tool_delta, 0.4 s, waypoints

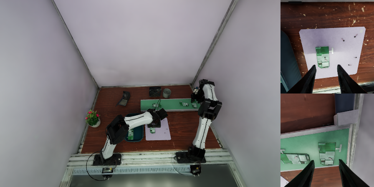R 509 831 567, -1 100 0, 99 1 -14, 55. L 87 831 341, 7 98 19, 100 -7 -3, 50. Camera 898, -3 77 64, 100 3 0

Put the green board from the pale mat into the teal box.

R500500500500500500501 L488492520505497496501
